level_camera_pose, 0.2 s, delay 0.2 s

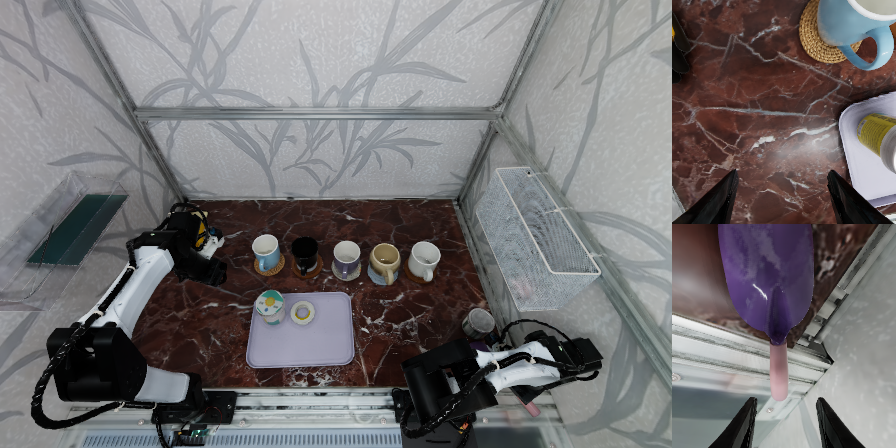R 458 802 157, 28 96 1, 84 -25 49, 49. L -353 731 415, 6 97 24, 97 0 -25, 71. Camera 883, 0 77 64, 100 0 0
R615701289528596501584475549049 L412683354506597524597500475071

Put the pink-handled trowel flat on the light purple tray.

R614702289526596500584477550048 L412683354506597524597500475070
